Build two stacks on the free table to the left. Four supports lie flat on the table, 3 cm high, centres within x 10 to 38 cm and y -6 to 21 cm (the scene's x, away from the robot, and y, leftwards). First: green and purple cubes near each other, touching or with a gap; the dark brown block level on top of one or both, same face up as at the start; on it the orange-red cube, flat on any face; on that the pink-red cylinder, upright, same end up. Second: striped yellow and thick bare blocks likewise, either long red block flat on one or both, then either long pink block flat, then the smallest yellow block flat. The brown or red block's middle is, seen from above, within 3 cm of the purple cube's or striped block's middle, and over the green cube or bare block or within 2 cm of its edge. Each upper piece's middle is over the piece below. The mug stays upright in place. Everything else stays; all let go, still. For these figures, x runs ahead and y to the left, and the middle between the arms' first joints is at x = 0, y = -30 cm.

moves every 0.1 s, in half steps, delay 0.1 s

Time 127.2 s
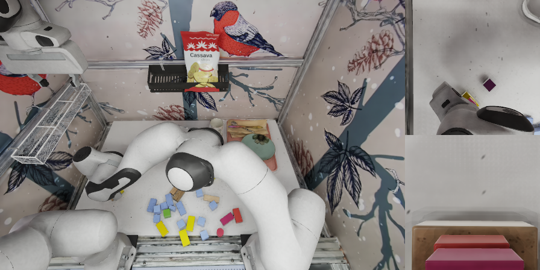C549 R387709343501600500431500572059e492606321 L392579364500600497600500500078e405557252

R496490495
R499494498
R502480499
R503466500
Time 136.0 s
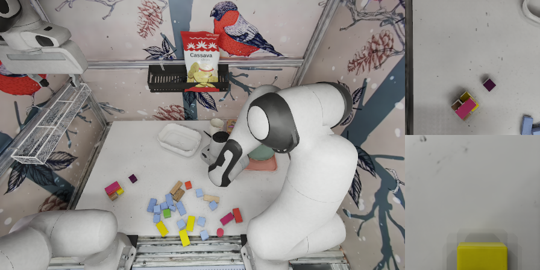C549 R513714366499600500428500569042e546566322 L392579364500600497600500500078e405557252

R489514506
R491510504
R491508504
R492508503
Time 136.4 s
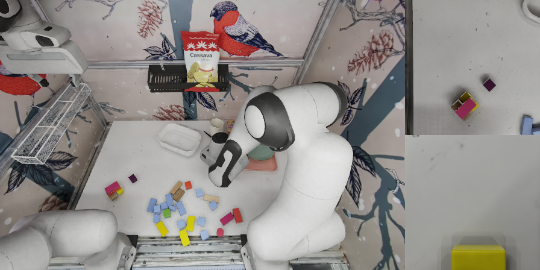C549 R512715367499600500428500570042e545567324 L392579364500600497600500500078e405557252

R494508502
R497512500
R500516500
R500514500
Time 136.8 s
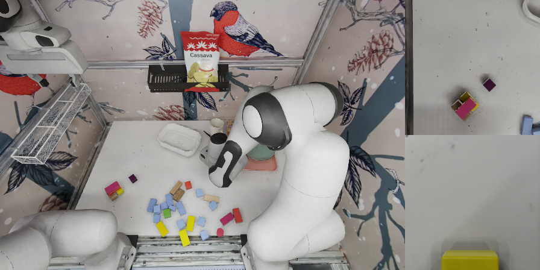C549 R512716367500600500428500570042e544568325 L392579364500600497600500500078e405557252

R500514500
R498514501
R498512501
R498510501
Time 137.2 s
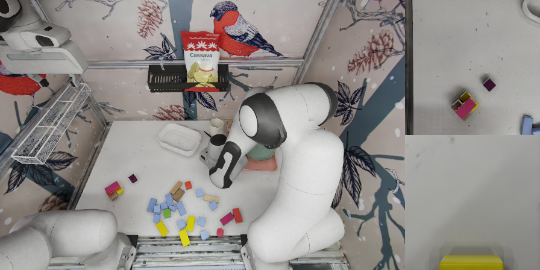C549 R512719367500600500428500570042e543570327 L392579364500600497600500500078e405557252

R500506500
R500504500
hold
hold
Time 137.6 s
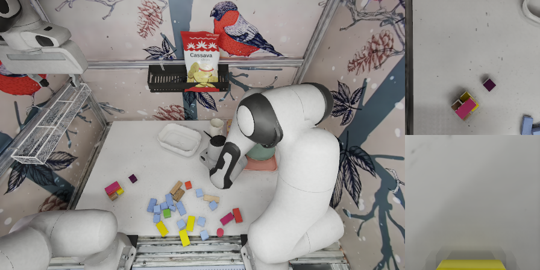C549 R512720367500600500428500570042e542571328 L392579364500600497600500500078e405557252

hold
R498496501
R500496500
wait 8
R502496499500500500494
R502496499500500500494
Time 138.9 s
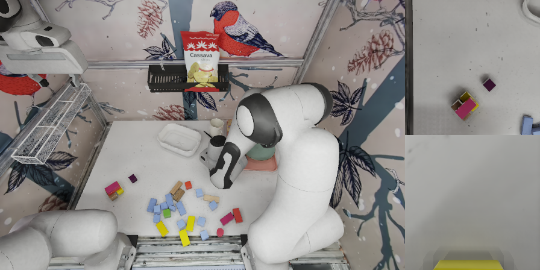C549 R511720367500600500428500570040e542571329 L392579364500600497600500500078e405557252

R502496499500500500487
R502496499500500500487
R502496499500500500487
R502498499500500500487
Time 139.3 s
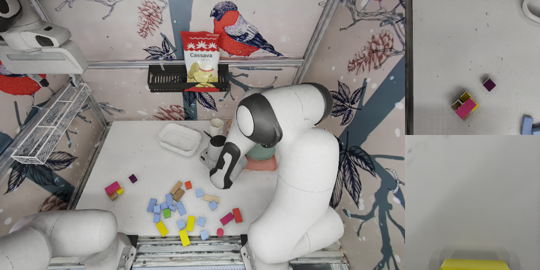C549 R511720367500600500428500570024e542571329 L392579364500600497600500500078e405557252

R502498499500500500494
R500498497500500500494
R500486497500500500494
R500474497500500500504
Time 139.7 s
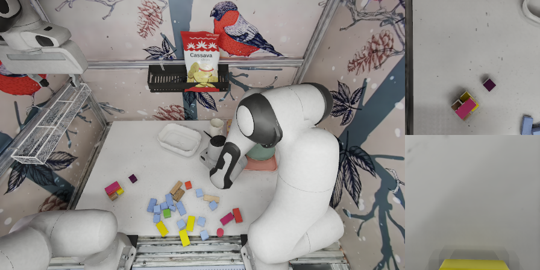C549 R511720367500600500428500570024e542570328 L392579364500600497600500500078e405557252

R500454497
R505438496
R495420494
R486408491
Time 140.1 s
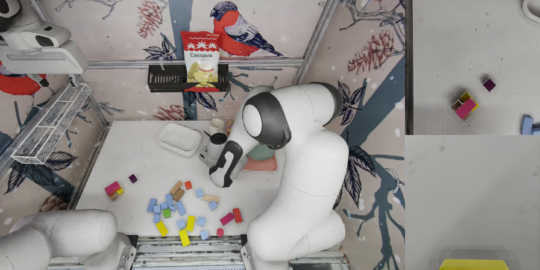C549 R510713368499600501429498570024e545567323 L392579364500600497600500500078e405557252

R482426486
R484450485
R486474485
R488490487
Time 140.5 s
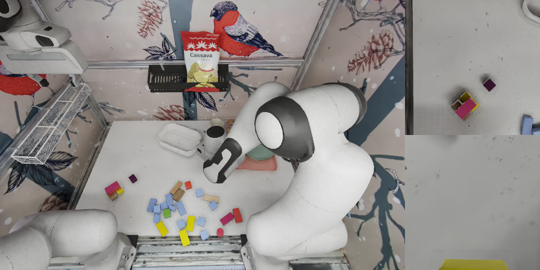C549 R507703367500600503429498570024e547562314 L392579364500600497600500500078e405557252

R484498489494498502500
R484498492494500502500
R488498494494498502500
R492498496494498502500
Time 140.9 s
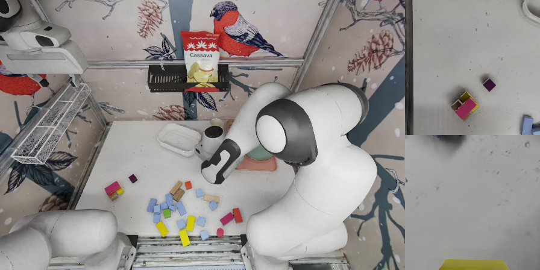C549 R505703366500600502429498570024e547561312 L392579364500600497600500500078e405557252

R495498496494498499500
hold
hold
R497498500
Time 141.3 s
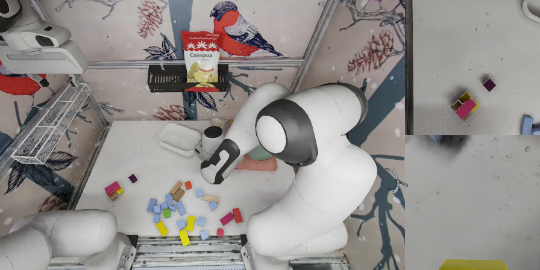C549 R505703366500600502429499570024e547561312 L392579364500600497600500500078e405557252

R496498501
R494498502
R495500504
R497500502
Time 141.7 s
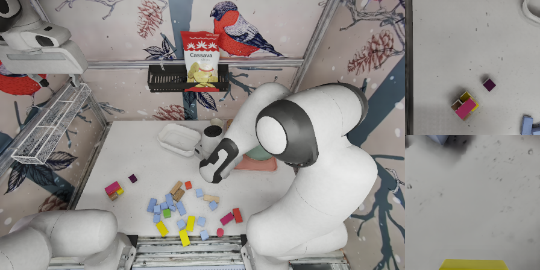C549 R505703366500600500428500570024e547561312 L392579364500600497600500500078e405557252

hold
hold
hold
hold
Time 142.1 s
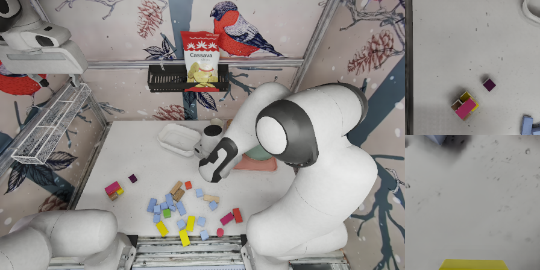C549 R505703366500600500428500570024e546561312 L392579364500600497600500500078e405557252

R472500493
R449498489
R422496483
R404496482
R397498480498506501500
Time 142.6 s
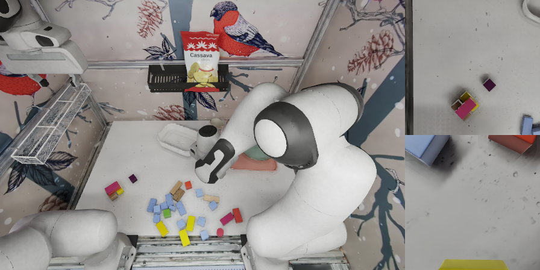C549 R497701364500600501427500568024e544561311 L392579364500600497600500500078e405557252

R423502488498508501500
R424508489497508502500
R423510491497508502500
R412510489497508502500
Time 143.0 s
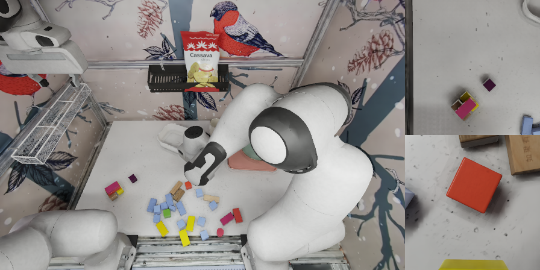C549 R484699361500600501427499569024e540561311 L392579364500600497600500500078e405557252

R427512490498506501500
R422512489497506500500
R420512490497506500500
R410510490499506498500
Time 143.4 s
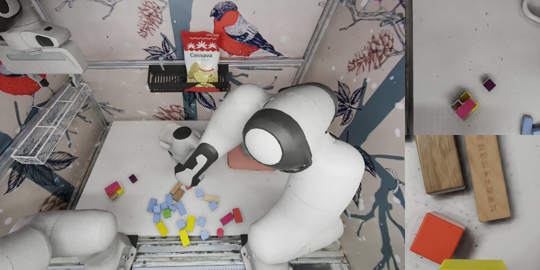C549 R474698359499600500428499569024e537563312 L392579364500600497600500500078e405557252

R426512495
R422512493
R421514495
R411512495
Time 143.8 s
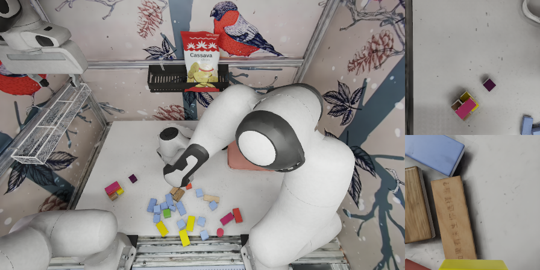C549 R462697356499600499428500570024e533565314 L392579364500600497600500500078e405557252

R429514499
R424514499
R422514499
R410514497
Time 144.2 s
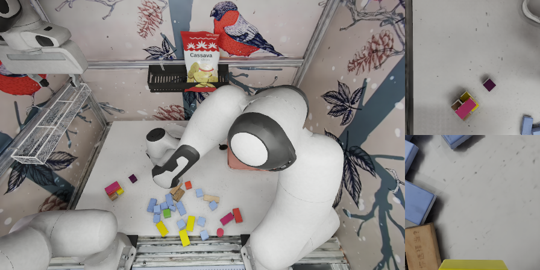C549 R449695353499600499428500570024e529567316 L392579364500600497600500500078e405557252

R427516500
R423516501503506500500
R421516502504506499500
R411514502504506499500
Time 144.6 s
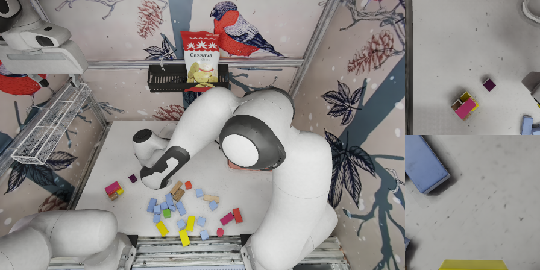C549 R440694351499600498429500570024e525570317 L392579364500600497600500500078e405557252

R428516504503504498500
R422518503503504498500
R419518506505504496500
R408516504506506498500
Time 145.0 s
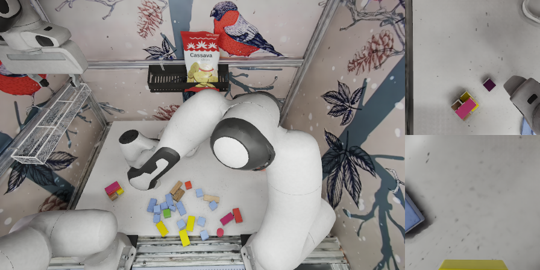C549 R428693348499600497428501570024e519574318 L392579364500600497600500500078e405557252

R426518508506506498500
R423520508506506498500
R420520510506506498500
R410518510508506497500
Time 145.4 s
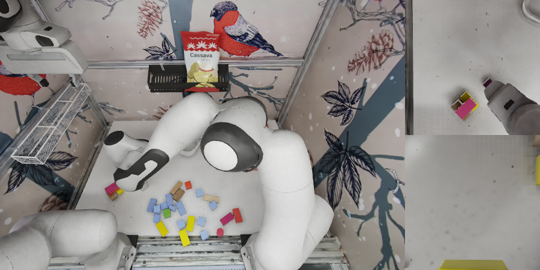C549 R417692345499600496429502570024e514578319 L392579364500600497600500500078e405557252

R428520514509506498500
R422522513509506498500
R418522514509506498500
R408520514509506498500
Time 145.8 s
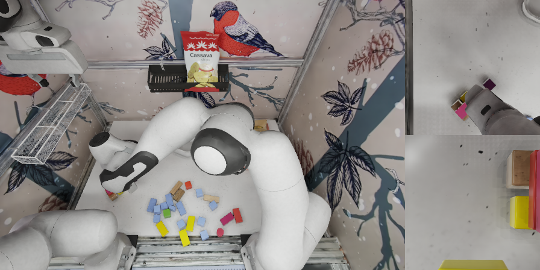C549 R406691342499600496429502570024e508583320 L392579364500600497600500500078e405557252

R425520517509506498500
R425532517509508498500
R429540519509508498500
R430546520510508497500
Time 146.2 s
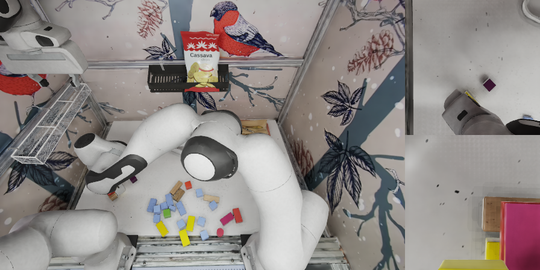C549 R394691340499600495429502570024e501590319 L392579364500600497600500500078e405557252

R442544523510508497500
R458552527510508497500
R474554529510508497500
R485556534512508499500
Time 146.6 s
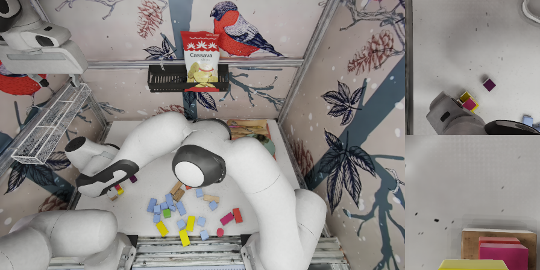C549 R388695339499600495429503570024e497596319 L392579364500600497600500500078e405557252

R490552533512506499500
R493542530512506499500
R492534529512506499500
R493526528513506500500
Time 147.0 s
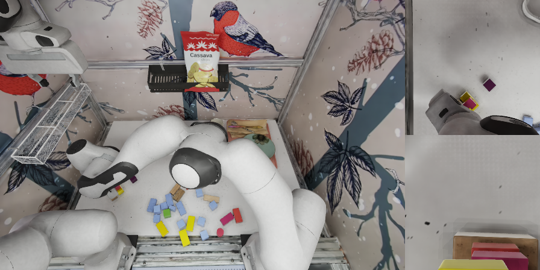C549 R388698339500600495429504570024e495599320 L392579364500600497600500500078e405557252

R494524529513506500500
R496522528513506500500
R497522530512506499500
R496522525510506500500
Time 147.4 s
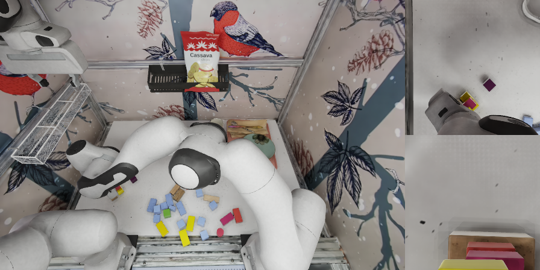C549 R388699341500600497430502571024e495600320 L392579364500600497600500500078e405557252

R495522516506504501500
R494522509
R497518502
R497514500
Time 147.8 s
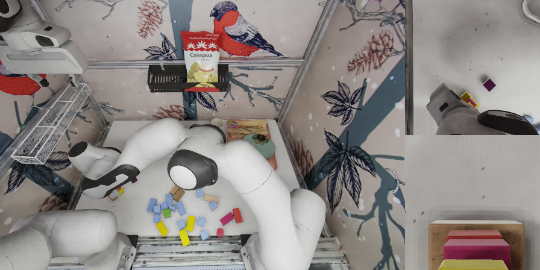C549 R387703343501600499431501572024e494602320 L392579364500600497600500500078e405557252

R497508500
R497504500
R497502500
hold
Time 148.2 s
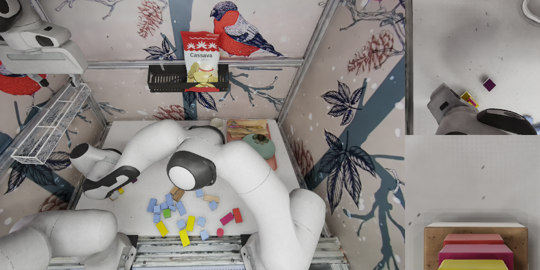C549 R387705343501600499431501572024e493604321 L392579364500600497600500500078e405557252

hold
hold
hold
hold
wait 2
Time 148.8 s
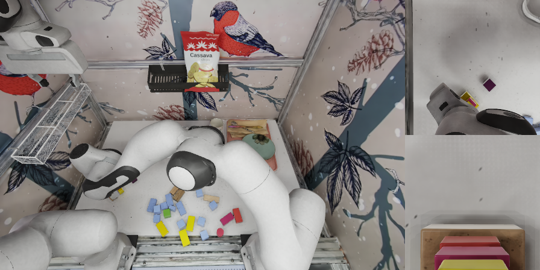C549 R387705343500600500431500572024e493604321 L392579364500600497600500500078e405557252

hold
R503500500500500500531
R503500500500500500531
R504500499500500500523
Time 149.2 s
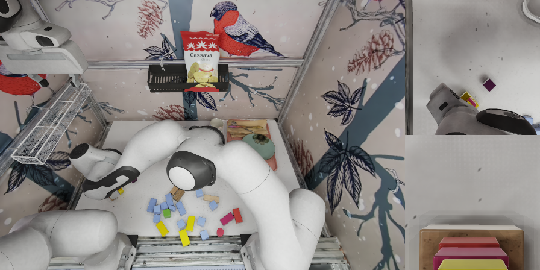C549 R387704343500600500431500572052e493604321 L392579364500600497600500500078e405557252

hold
hold
hold
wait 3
R501482502
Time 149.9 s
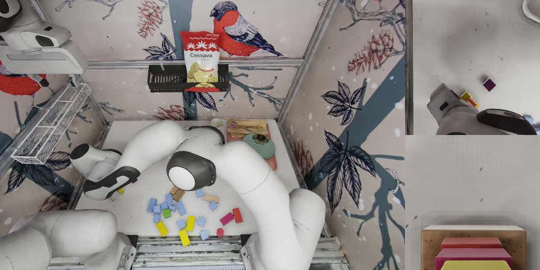C549 R387705343500600500431500572055e493603320 L392579364500600497600500500078e405557252

R501468502
R503440500
R504414499
R536400488499506498494
R566394475498510497494
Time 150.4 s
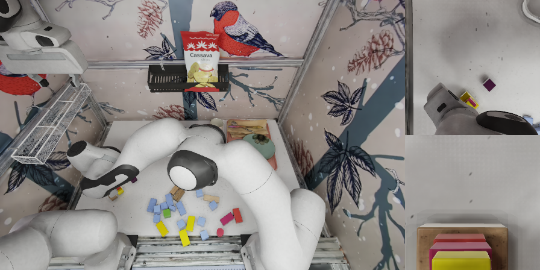C549 R385697344498600502431497572051e496599319 L392579364500600497600500500078e405557252

R596424465495516496500
R616454458494518495500
R620480457492520496500
R621494454492520499500
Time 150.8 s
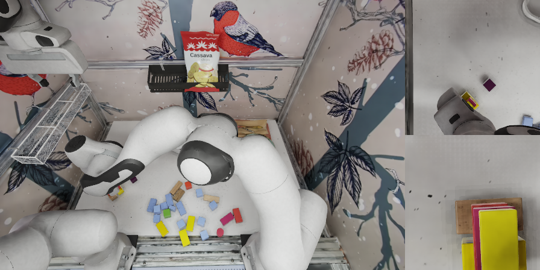C549 R399688340500600504438497578047e504586317 L392579364500600497600500500078e405557252

R616498455490520500500
R612494453491520502500
R611490454491520502500
R609488455493522500500
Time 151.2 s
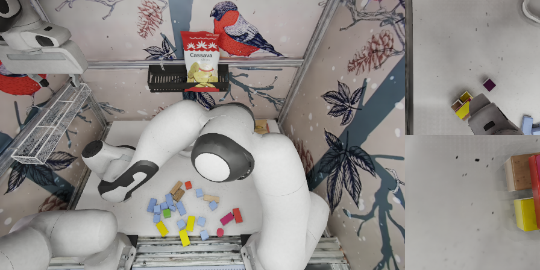C549 R414690335500600503445498583047e512576314 L392579364500600497600500500078e405557252

R607486456493522500500
R606486458494522502500
R606486458494520502500
R604486459496520501500
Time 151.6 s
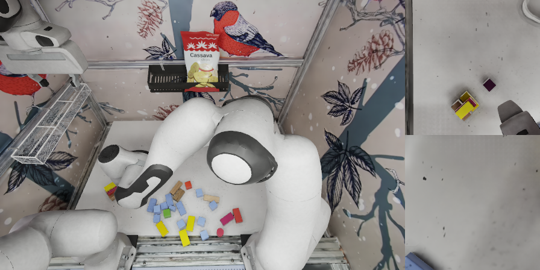C549 R426690331500600502452498588047e519570309 L392579364500600497600500500078e405557252

R604486459496520501500
R603486460496522501500
R601486461497522502500
R598488464497522502500
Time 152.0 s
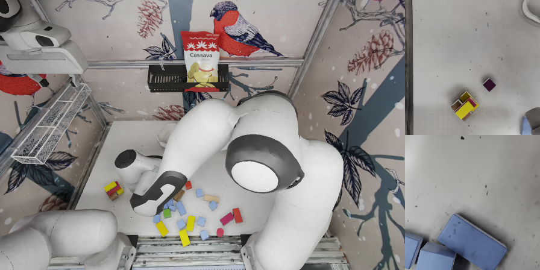C549 R441691326501600501460499592047e526564303 L392579364500600497600500500078e405557252

R590488467497520502500
R578486471498516501500
R562486476500514503500
R547486479500512503500
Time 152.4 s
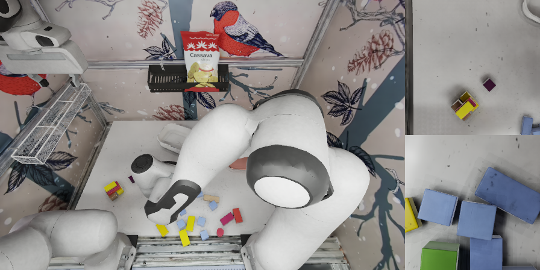C549 R453691322501600501467499595047e532560297 L392579364500600497600500500078e405557252

R537488482498510504500
R529488486497508502500
R524488489497508502500
R520488490497506502500
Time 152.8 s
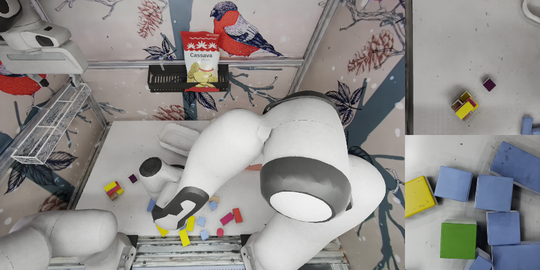C549 R459691320501600501472499596047e535558293 L392579364500600497600500500078e405557252

R517490492
R517490492497504502500
R515490494
R511490494
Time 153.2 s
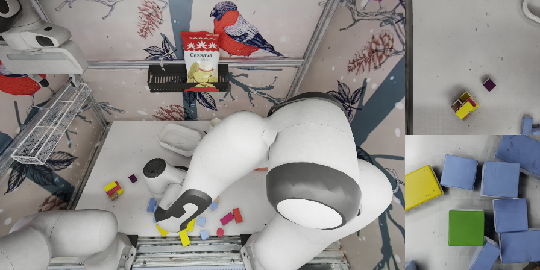C549 R461691319501600501474499597047e537557291 L392579364500600497600500500078e405557252

R505488496
R500488497
R498488497
R498490497
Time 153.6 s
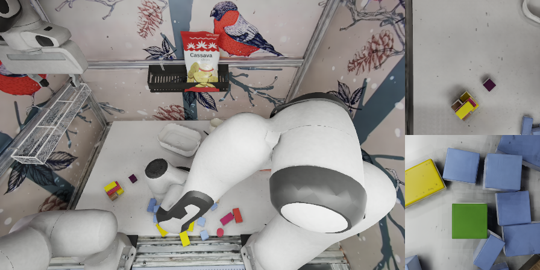C549 R462691319501600501475499597047e537557290 L392579364500600497600500500078e405557252

R498490497
R499490498
R500492500
R500496500
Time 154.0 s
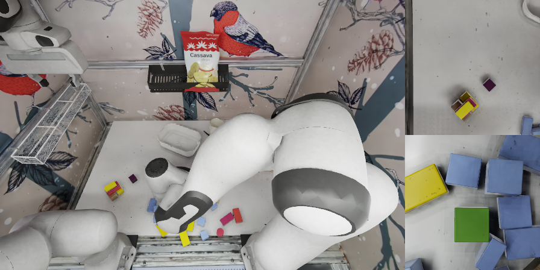C549 R462690319499600500474500597047e538557289 L392579364500600497600500500078e405557252

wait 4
R490516497
R484532495
R468558491
R454584489
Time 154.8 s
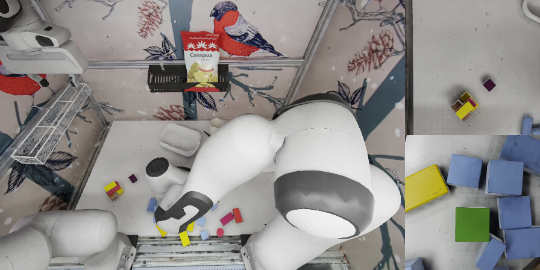C549 R462691318500600501473499596047e536558292 L392579364500600497600500500078e405557252

R450584490
R448592491
R454592495
R460580497
